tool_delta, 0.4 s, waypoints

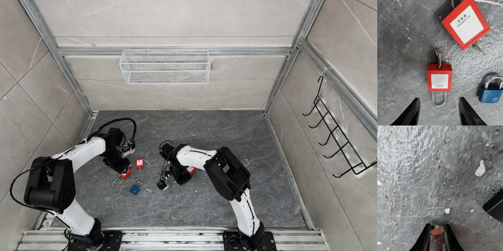R -39 867 382, 0 100 0, -56 0 83, 16. L -328 814 415, 1 100 1, 87 0 -50, 52. Camera 880, 0 76 65, 100 0 0

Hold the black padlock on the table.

R499501461497502501486 L504506498501499504501
